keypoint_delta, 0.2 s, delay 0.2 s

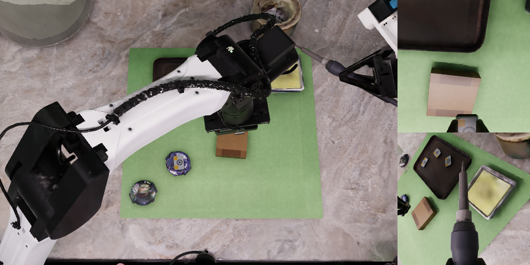R 246 735 349, -76 62 17, 58 55 60, 18. L 62 783 280, 12 99 5, 99 -13 11, 17. Camera 859, -1 95 32, 100 1 0

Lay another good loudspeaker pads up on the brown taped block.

R500500500510510511489491489 L498533497467506490480497489
